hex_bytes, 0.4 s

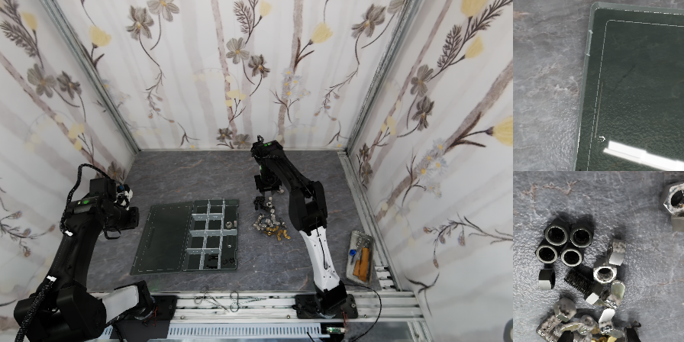R 45 787 532, 3 100 -4, 99 -2 16, 30. L -441 725 366, -5 95 32, 99 0 17, 20. Camera 887, 0 77 64, 100 0 0

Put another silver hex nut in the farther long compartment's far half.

85587F8888147F693DAFC800800800800800800C96
